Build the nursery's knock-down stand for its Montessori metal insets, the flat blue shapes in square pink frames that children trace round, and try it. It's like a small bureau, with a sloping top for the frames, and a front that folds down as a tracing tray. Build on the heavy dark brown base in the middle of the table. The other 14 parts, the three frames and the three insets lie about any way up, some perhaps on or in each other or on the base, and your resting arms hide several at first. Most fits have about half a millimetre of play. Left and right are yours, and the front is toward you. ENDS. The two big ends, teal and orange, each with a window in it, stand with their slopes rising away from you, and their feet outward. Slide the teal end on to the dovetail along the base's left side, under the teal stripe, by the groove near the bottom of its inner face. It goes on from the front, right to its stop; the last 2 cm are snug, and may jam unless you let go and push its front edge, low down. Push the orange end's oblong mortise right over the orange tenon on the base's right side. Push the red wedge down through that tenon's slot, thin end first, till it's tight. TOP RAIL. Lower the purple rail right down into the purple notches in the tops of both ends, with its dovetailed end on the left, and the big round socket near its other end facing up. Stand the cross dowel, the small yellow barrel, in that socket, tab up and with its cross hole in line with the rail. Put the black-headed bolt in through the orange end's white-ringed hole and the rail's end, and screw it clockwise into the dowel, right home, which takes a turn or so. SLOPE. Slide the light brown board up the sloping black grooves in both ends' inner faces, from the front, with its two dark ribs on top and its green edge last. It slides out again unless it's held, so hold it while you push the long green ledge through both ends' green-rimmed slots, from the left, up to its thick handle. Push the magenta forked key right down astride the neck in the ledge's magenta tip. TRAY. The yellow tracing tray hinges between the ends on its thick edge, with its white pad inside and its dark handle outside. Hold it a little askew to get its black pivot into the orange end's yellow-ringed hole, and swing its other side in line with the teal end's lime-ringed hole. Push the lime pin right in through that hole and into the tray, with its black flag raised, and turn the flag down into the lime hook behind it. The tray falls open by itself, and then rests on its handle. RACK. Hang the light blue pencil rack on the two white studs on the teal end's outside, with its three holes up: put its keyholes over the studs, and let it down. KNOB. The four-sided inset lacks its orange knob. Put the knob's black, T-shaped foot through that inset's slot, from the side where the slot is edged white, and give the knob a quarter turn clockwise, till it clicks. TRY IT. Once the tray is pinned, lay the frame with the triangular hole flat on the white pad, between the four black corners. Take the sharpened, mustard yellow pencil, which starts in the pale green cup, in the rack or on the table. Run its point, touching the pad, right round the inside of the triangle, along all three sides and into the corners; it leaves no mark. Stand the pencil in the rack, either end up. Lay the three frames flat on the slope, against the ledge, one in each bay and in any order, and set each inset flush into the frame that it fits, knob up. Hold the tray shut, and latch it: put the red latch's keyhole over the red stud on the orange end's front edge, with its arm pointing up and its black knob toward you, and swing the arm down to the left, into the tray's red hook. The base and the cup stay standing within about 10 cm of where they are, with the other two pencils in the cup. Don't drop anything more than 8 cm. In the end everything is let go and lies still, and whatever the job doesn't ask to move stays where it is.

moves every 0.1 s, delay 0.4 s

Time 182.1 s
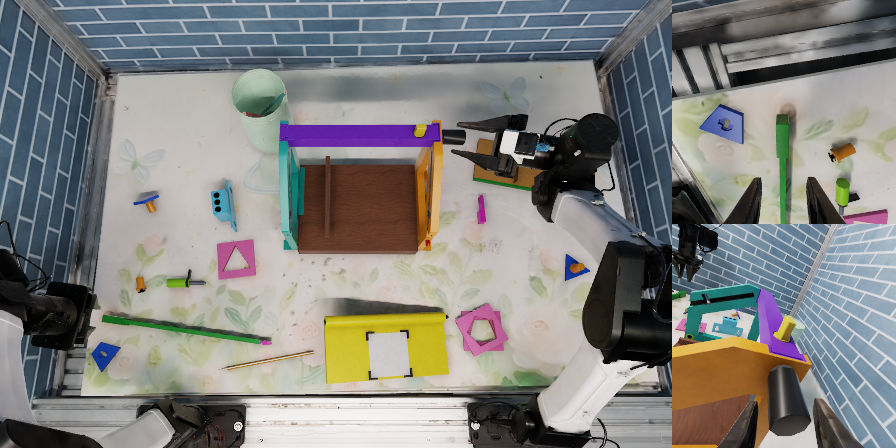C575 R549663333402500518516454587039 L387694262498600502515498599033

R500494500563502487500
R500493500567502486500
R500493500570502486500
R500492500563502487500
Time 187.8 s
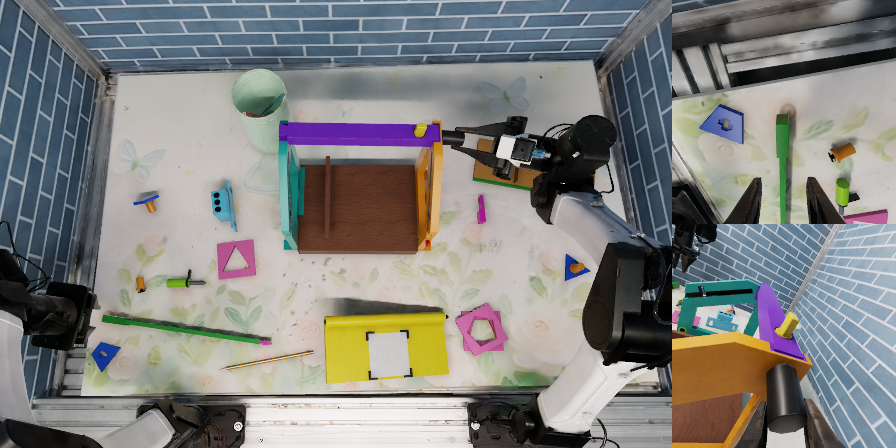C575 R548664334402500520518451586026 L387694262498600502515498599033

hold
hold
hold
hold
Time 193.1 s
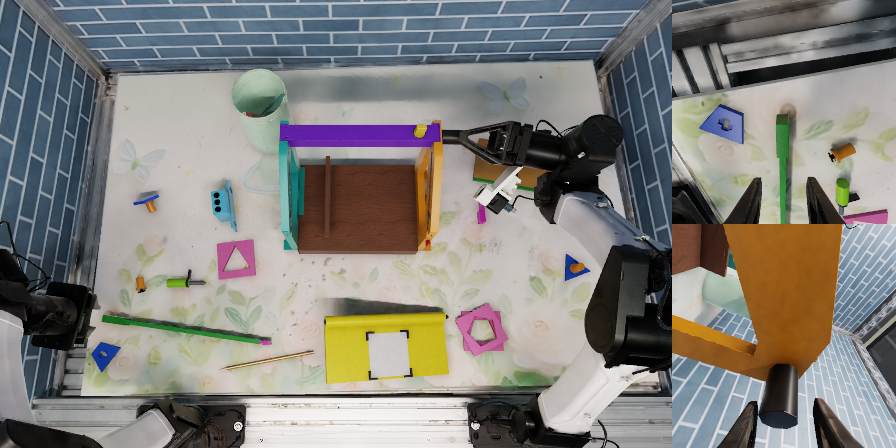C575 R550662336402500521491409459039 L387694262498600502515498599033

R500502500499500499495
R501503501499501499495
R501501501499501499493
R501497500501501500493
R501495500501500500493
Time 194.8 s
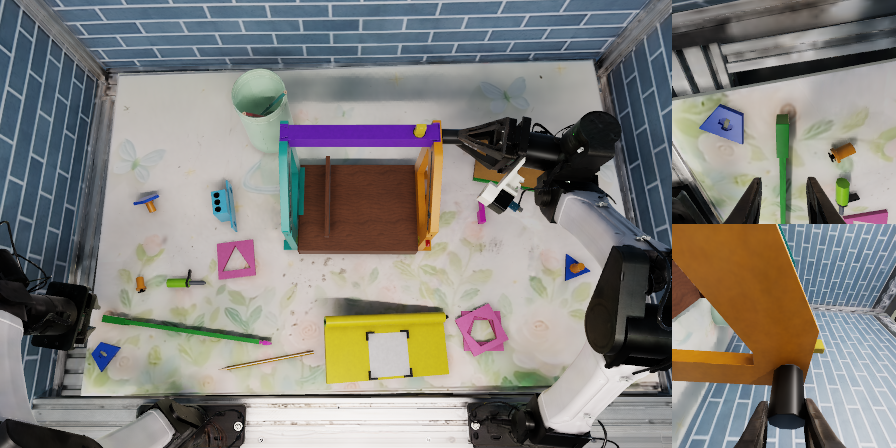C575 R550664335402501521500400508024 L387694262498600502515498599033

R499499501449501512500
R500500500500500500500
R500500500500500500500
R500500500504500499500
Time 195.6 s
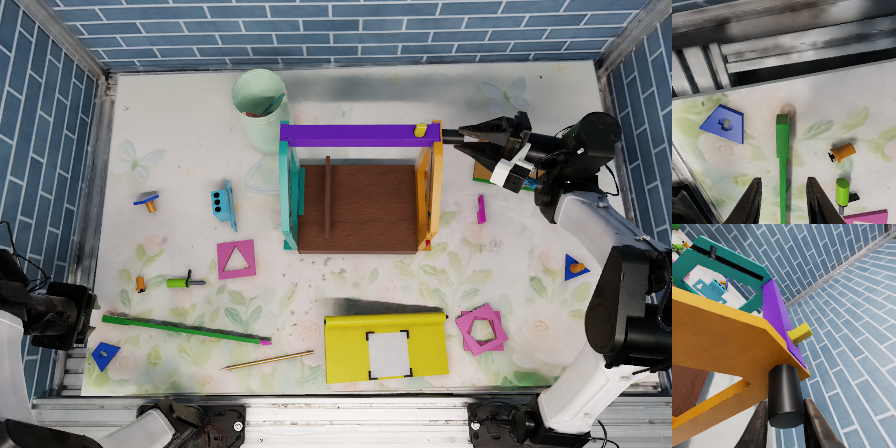C575 R550663334402501520511417554024 L387694262498600502515498599033

R498497501471501507490
R500500500500500500490
R500500500500500500490
hold
hold
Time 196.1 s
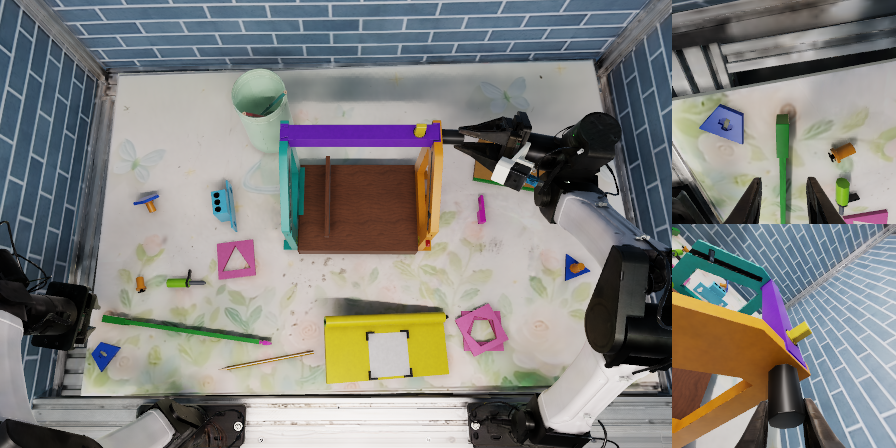C575 R550663334402501520512421560024 L387694262498600502515498599033

R500500500500500500517
R500500500500500500517
R500500500500500500512
hold
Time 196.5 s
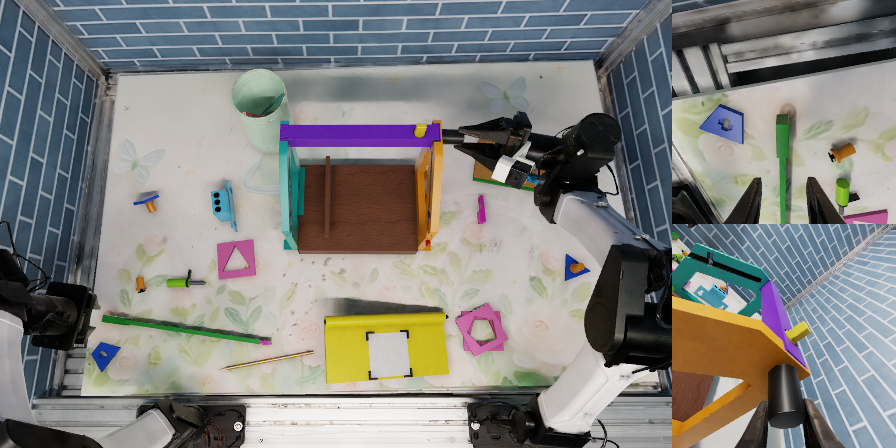C575 R550663334402501520512421560026 L387694262498600502515498599033

hold
hold
hold
hold
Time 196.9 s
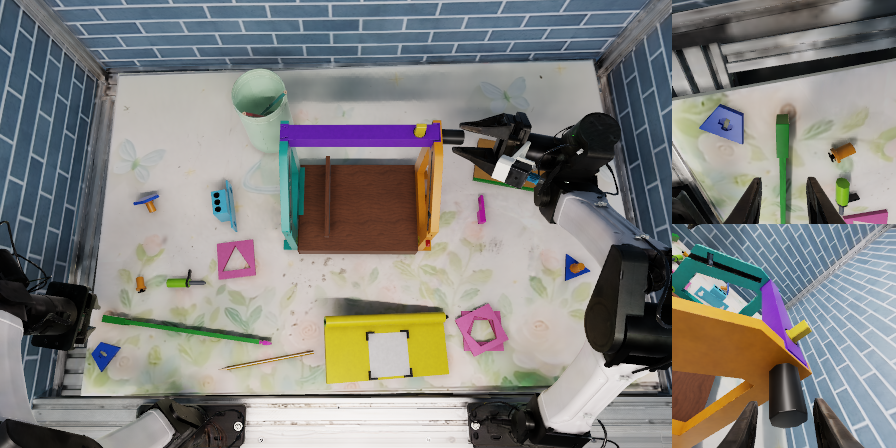C575 R550664334402501520512422561039 L387694262498600502515498599033

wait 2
R512501491499500500488 L497506502500500501508
R525504483498500500488 L494512503500500501508
R537508487487510502494 L495516502
R543511494476518504500 L497518501
R539510501470525505500 L498516499
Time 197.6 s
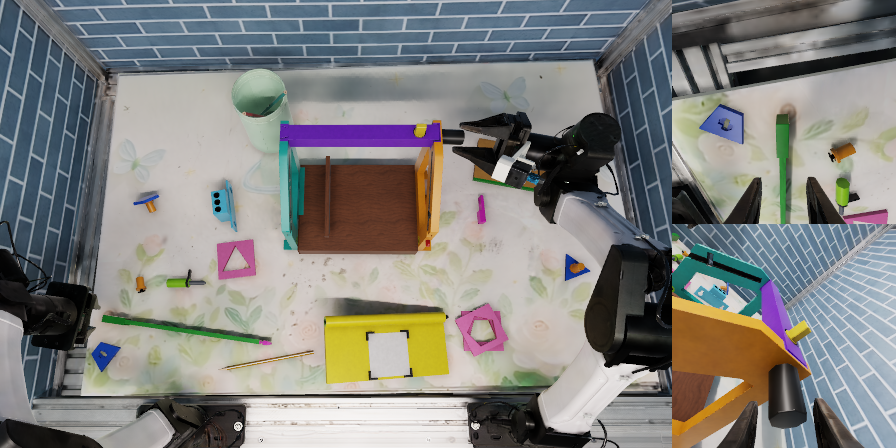C575 R550664334402501520512421561034 L387694262498600502515498599036

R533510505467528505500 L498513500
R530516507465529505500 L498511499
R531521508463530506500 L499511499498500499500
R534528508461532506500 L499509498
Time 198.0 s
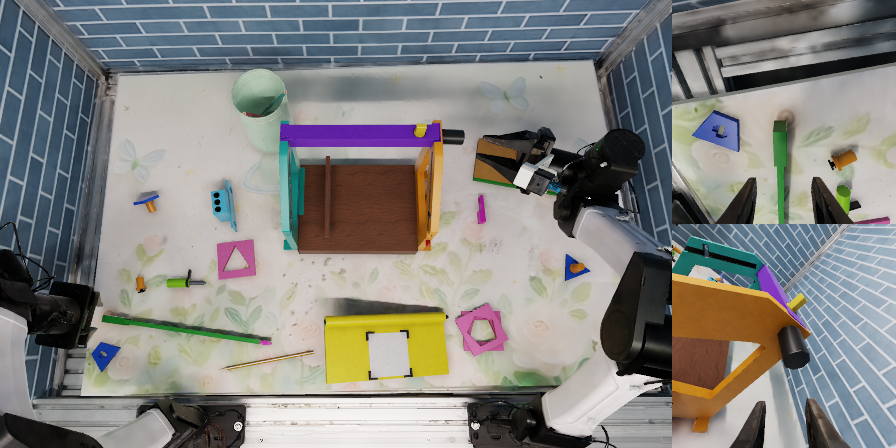C575 R563668332407503536525433570028 L386697263498600503515498599040

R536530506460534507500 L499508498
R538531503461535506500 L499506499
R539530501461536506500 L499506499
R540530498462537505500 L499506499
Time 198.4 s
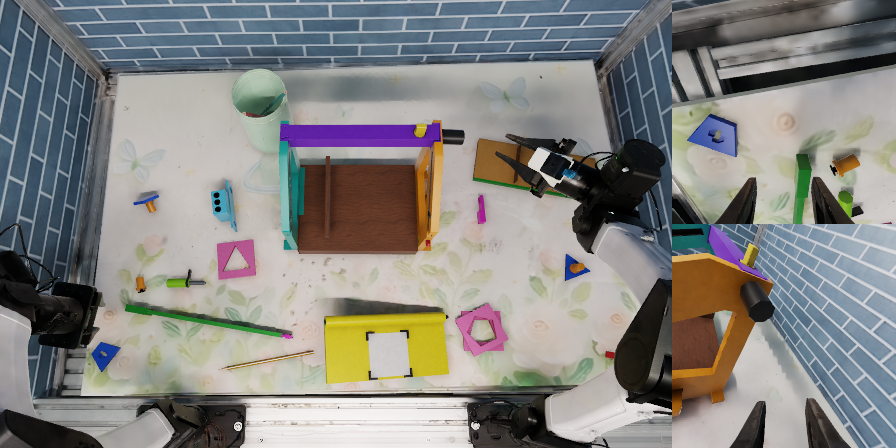C575 R573672334421515559550459576028 L386698263498600503515498599040

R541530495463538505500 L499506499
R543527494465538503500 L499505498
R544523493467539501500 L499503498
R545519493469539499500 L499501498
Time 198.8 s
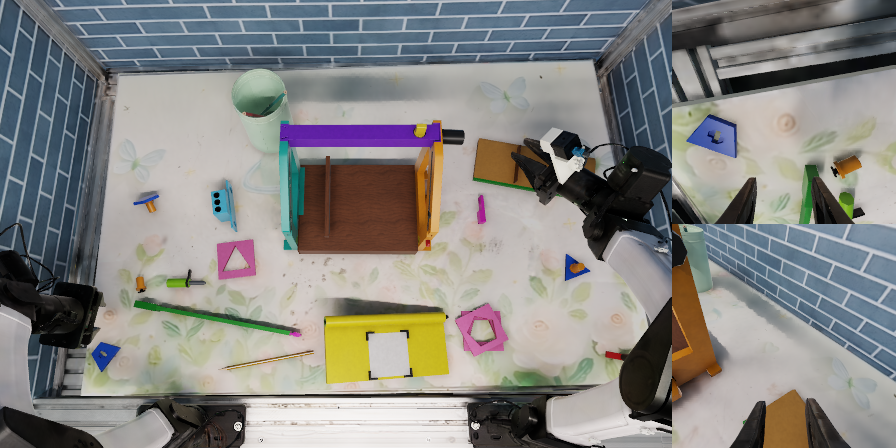C575 R584681336444537574576489564028 L386699263498600503515498599040

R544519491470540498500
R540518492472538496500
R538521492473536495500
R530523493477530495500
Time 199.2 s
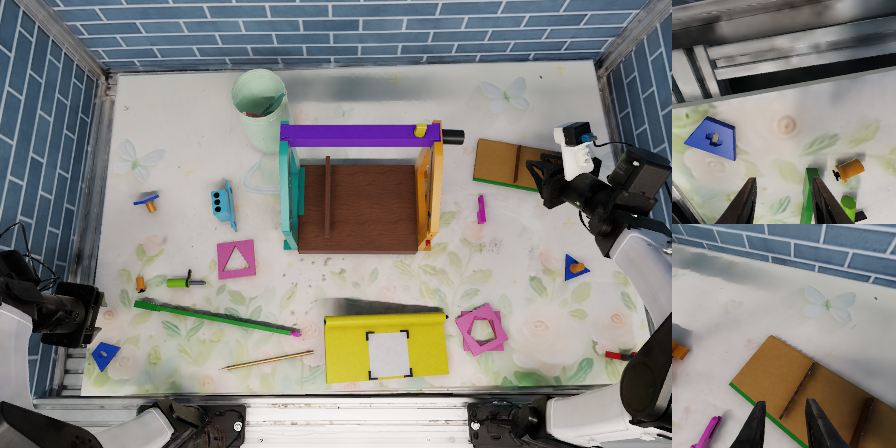C575 R597690335475565571596507527028 L386700263498600502515499599040

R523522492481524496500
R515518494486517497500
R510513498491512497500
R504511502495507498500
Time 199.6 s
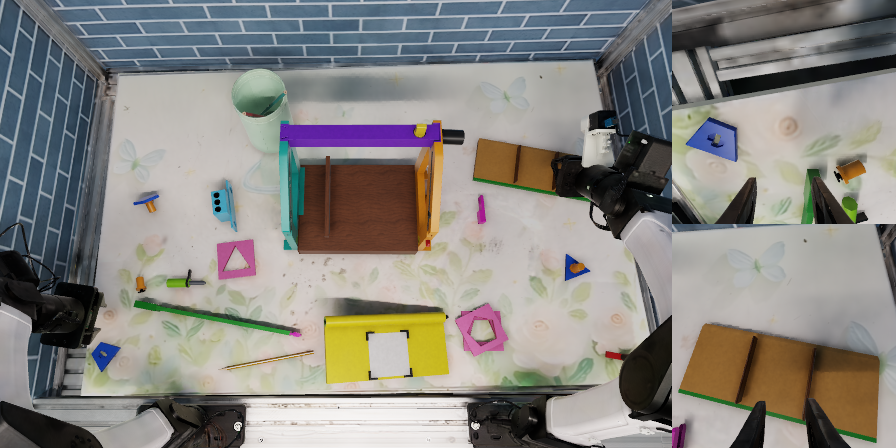C575 R609694335501581559600504493028 L386700262498600501515499599040

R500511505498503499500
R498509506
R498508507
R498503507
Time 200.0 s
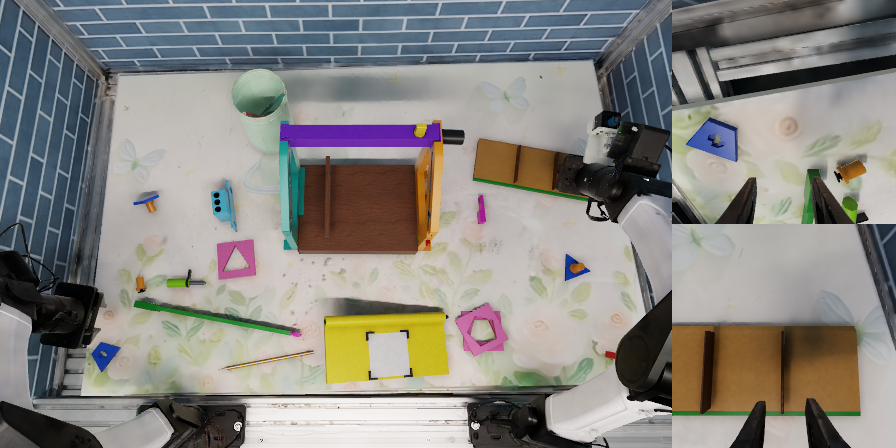C575 R613698334510586550598500481028 L386700262498600501515499599040

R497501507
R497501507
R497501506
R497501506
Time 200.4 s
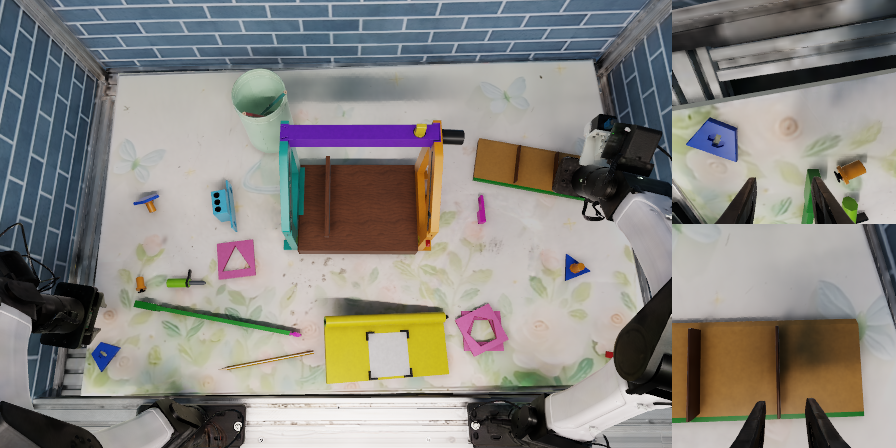C575 R613701334510587549598500480028 L386700262498600501515499599040

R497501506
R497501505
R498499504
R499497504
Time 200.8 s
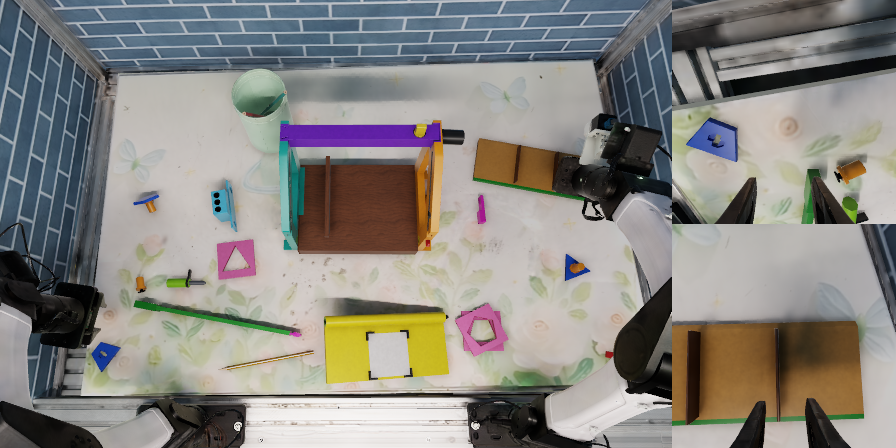C575 R613701334510586549598500480028 L386700262498600501515499599040

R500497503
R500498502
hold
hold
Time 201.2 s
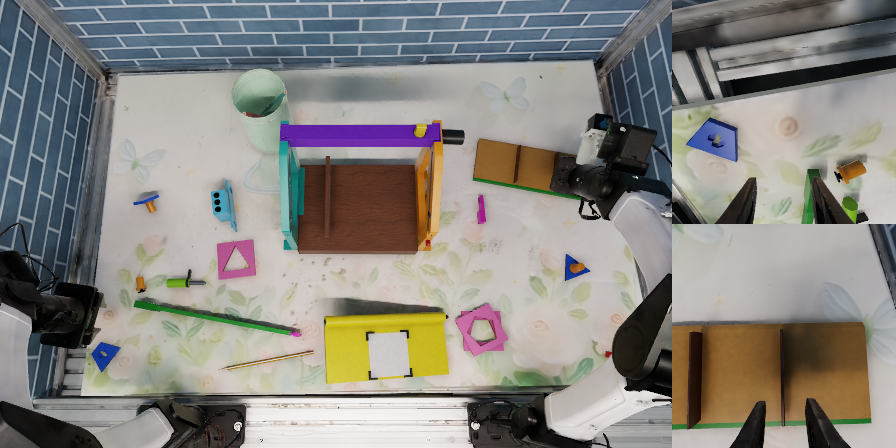C575 R612702335510586550598500480028 L386700262498600501515499599040

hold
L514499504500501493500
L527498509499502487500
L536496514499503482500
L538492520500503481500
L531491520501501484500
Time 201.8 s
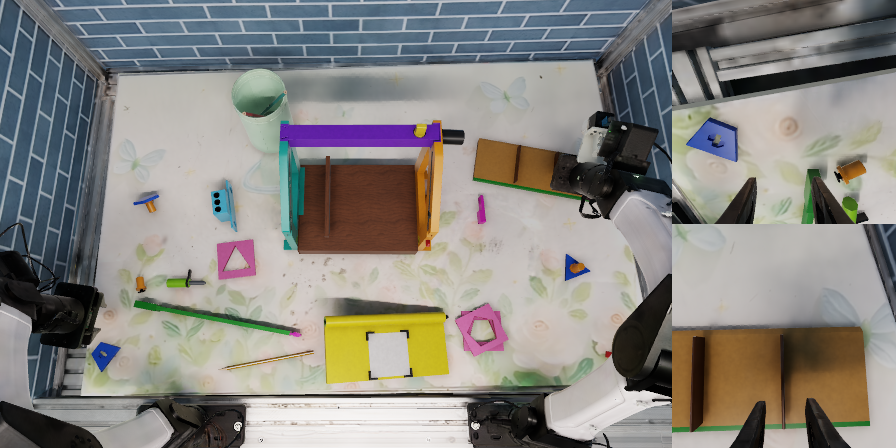C575 R612701336510586550598500480028 L386700262499600501515499599040

L526491516501500487500
L520494512500499490500
L516496510501500492500
L512498508501499495500
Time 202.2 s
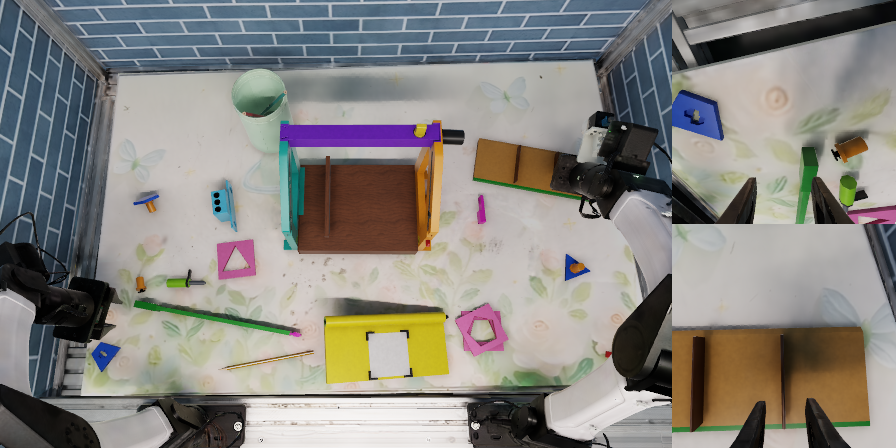C575 R612701336510586550598500480028 L396700266516599498519499598040

L509499507501499496500
L507499506
L506498505
L506498505
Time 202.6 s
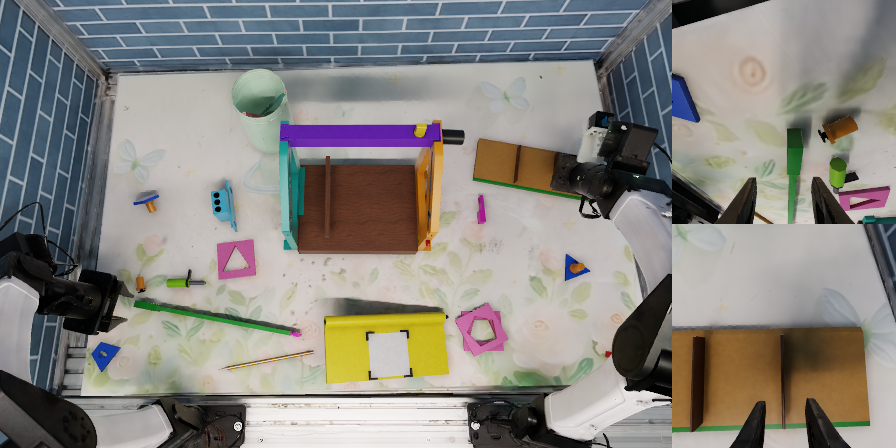C575 R612701336510586550598500480028 L399701267521598497519499598040

L505497505
L505497505
L505497505
L505497505
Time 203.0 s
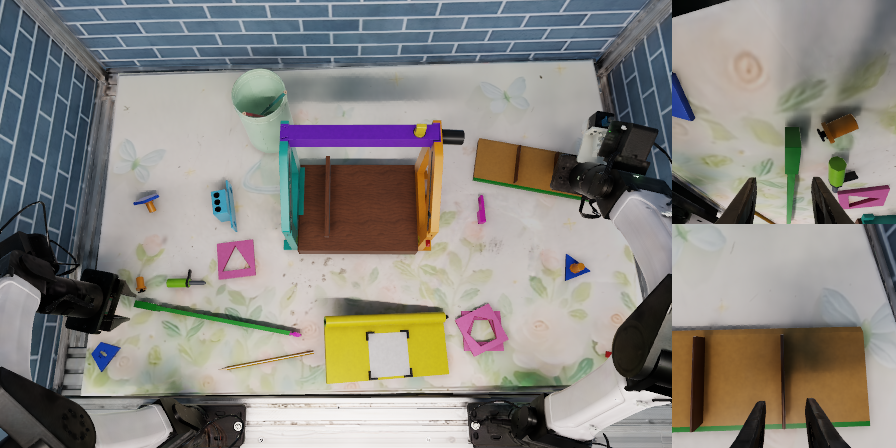C575 R612701336510586550598500480028 L399701267522597497519499598040

L503497504
L501498502
L500498501
hold
hold
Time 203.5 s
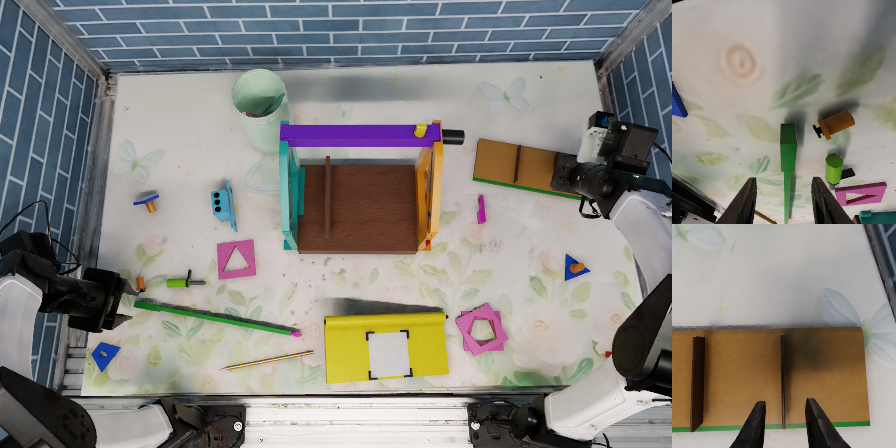C575 R612701336510586550598500480028 L401701268524597497519498598040

R499506501499500501500 L502506500
R498511503 L505512500498500499500
R498510503 L505512500
R499504504 L504511499
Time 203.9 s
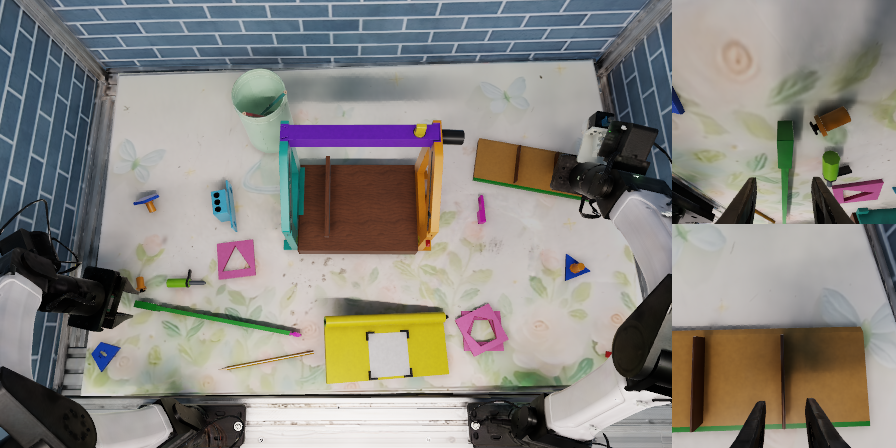C575 R612701336510586550598500480028 L401700268524597498518498598040

R500497505 L502507498
R501495505 L501505499
R502495504 L501505498
R502495504 L501505498
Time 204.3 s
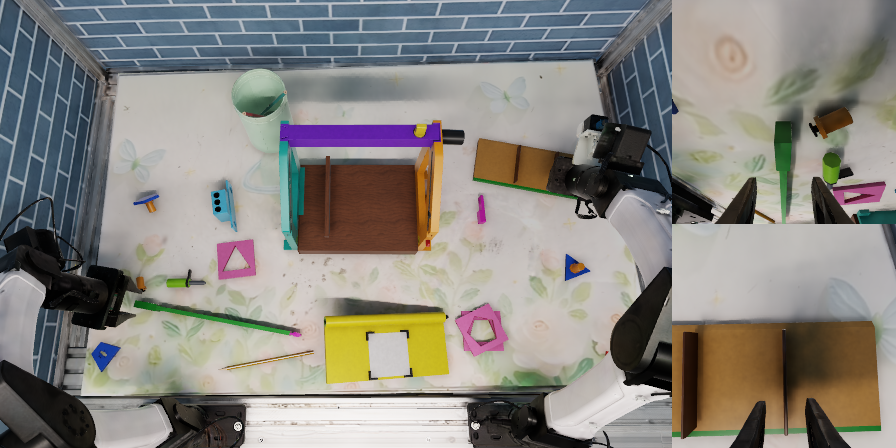C575 R612705335509587548598500480028 L402702269525597496518499598040

R501495504 L501504499
R501496503 L500502500
R501496503
R501497502
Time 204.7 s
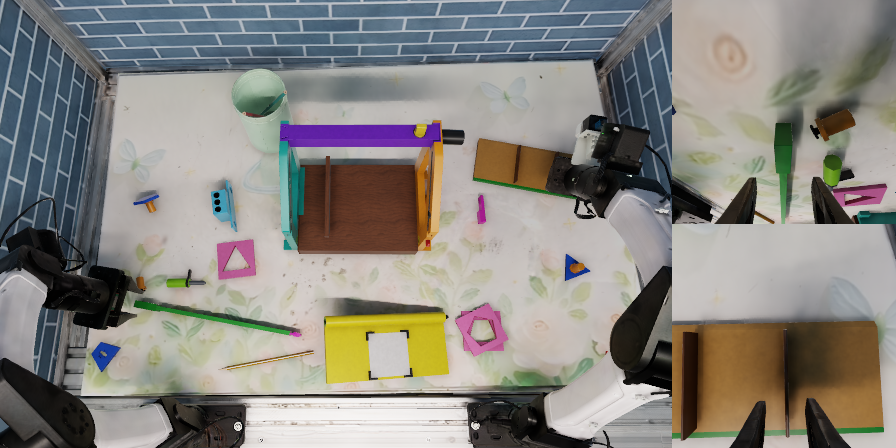C575 R612705336509587548598500480028 L402703268525597496518500598040

R501498501
hold
hold
hold
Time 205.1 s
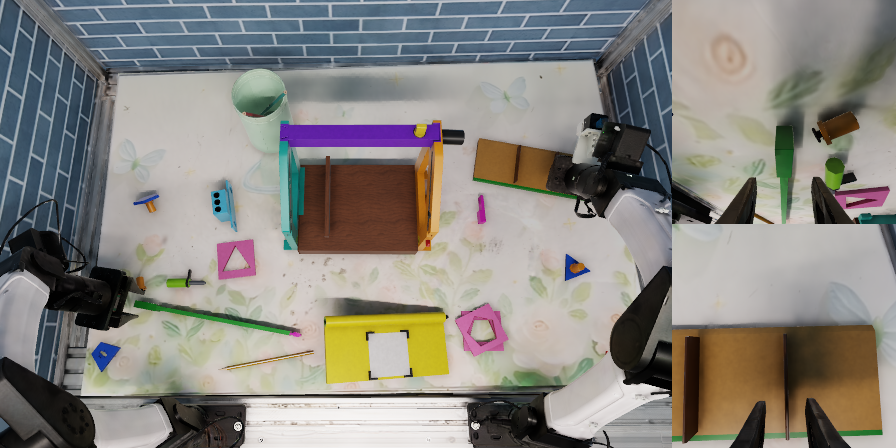C575 R612704336510586549598500480028 L402703269525597496518499598040

R501502501500499500500 L501506500501500501500
R501503502 L501511501
R501506503 L501515501
R501508504 L500516503
R501511503 L500515503
R501513503 L500513502
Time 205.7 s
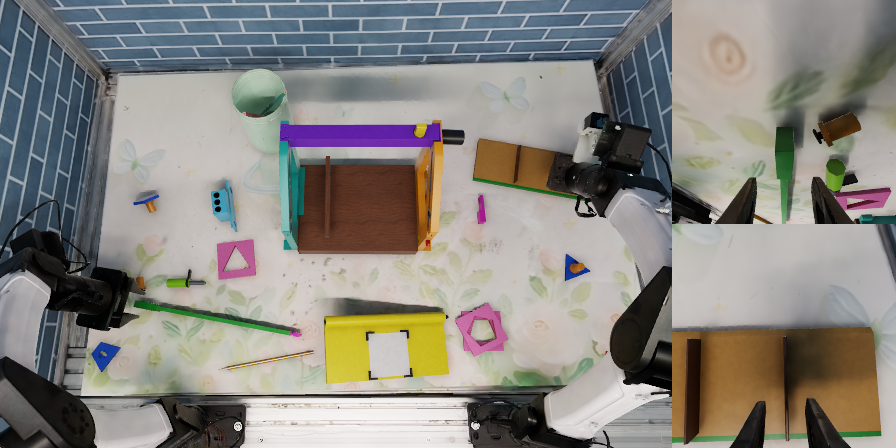C575 R612704337510586549598500480028 L403705268525597496519500598040

R500512503 L499509502
R501512503 L499506502500500500500
R501511503 L499504502
R501511503 L500503501
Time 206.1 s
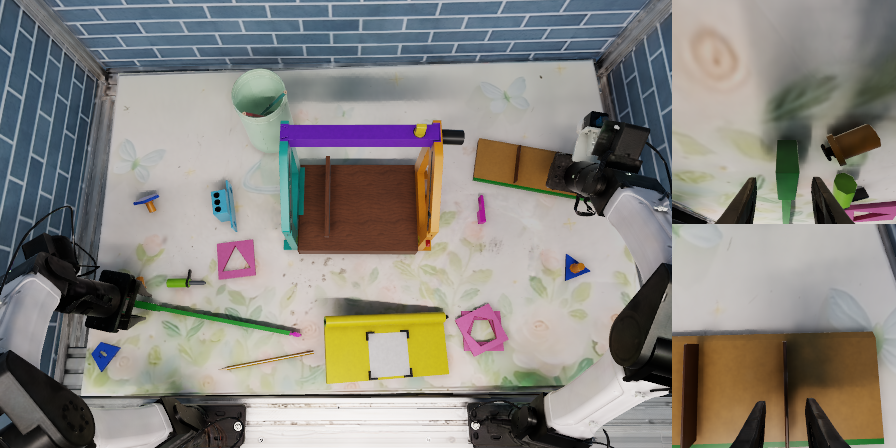C575 R612706338510586550598500480028 L404709268524597497519499598040

R500510503 L499502501
R500510502
R500508502
R500507501
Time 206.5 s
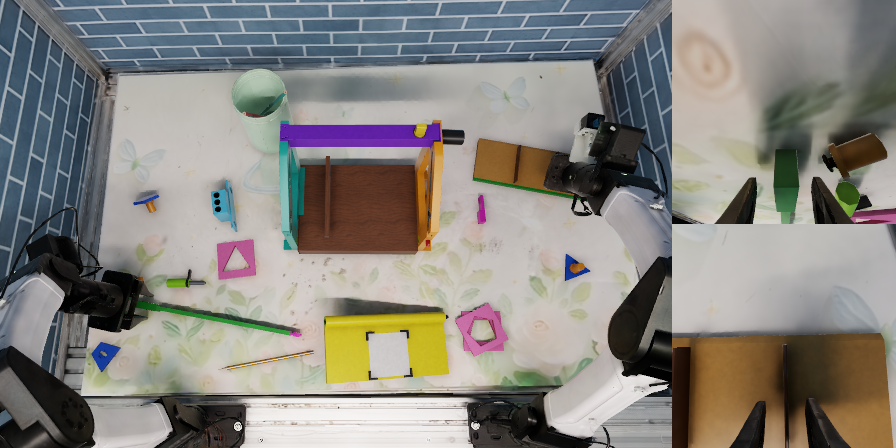C575 R612708338510586550598500480028 L404710268524597496519499598040

R500507500
R500506500
R500506499
R499506499
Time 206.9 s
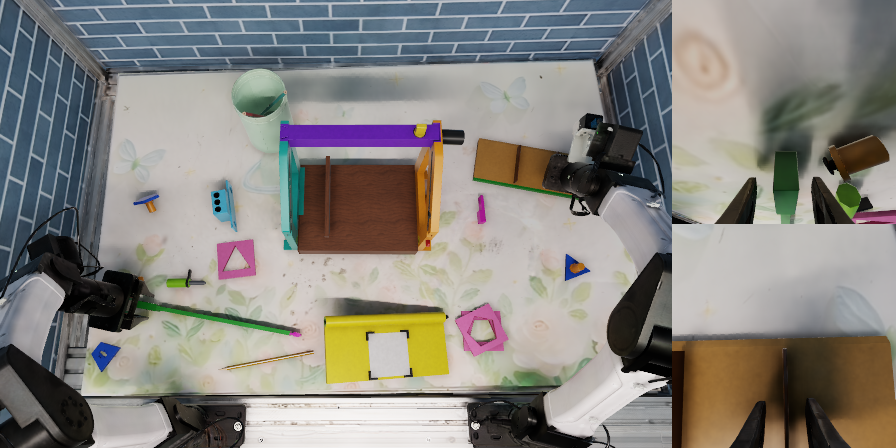C575 R613709339510586550598500480028 L404711268525597496519499598040

R499506499
R499504499
hold
hold
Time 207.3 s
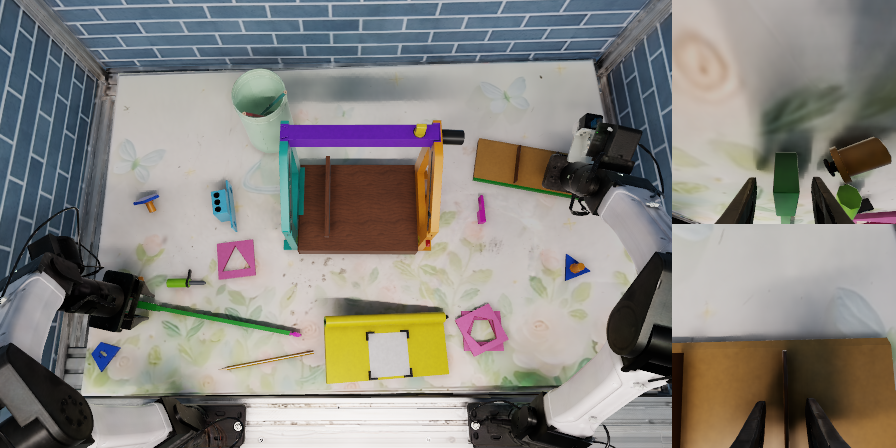C575 R613710339510586550598500480028 L404711268525597496519499598040

hold
R499500499499499500472 L500499501500500500460
R499500499499499500472 L500499501500500500460
R499500499500500500489 L500500500500500500483
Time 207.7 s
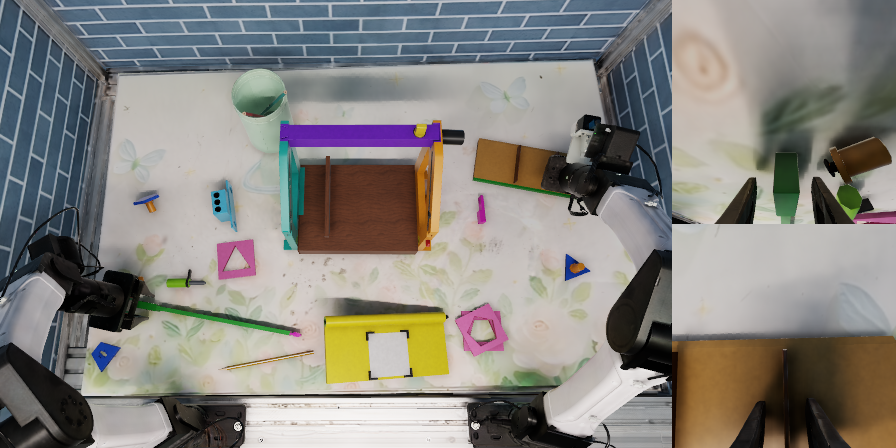C575 R613711339510586549598500480028 L404711268525597496519499598040

L500500500500500500487
L500500500500500500487
L500500500500500500487
hold
